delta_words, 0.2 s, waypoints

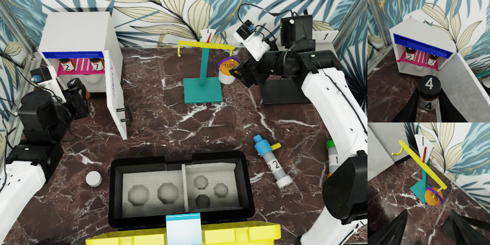R 161 615 494, -51 67 54, 68 -7 73, 77. L -284 631 416, 5 37 93, 95 -32 8, 36. Camera 843, 0 89 45, 100 0 0

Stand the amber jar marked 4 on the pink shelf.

R right 11 down 31 away 16 tipnear 3 cw 2 open 1 L left 12 up 4 away 18 tipaway 9 ccw 1 tipleft 8 close 10
